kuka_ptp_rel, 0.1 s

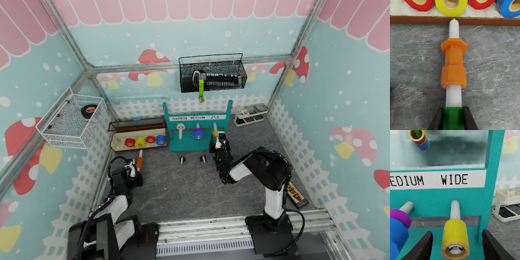R joints 38 111 37 76 39 1, 417 -116 164, 100 -3 3, -3 -100 -4, 58. L joints 12 65 11 12 9 6, 281 343 47, 76 2 -65, 5 -100 3, 21. Camera -96 34 852, 64 -3 -77, -7 -100 -1

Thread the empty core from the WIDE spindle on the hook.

R: PTP_REL {A1 0.12, A2 0.14, A3 0.06, A4 0.28, A5 0.28, A6 -0.14}
R: GRIP(58.3)
L: PTP_REL {A1 0.03, A2 -0.09, A3 0.13, A4 -0.33, A5 -0.01, A6 0.06}
L: GRIP(0.0)
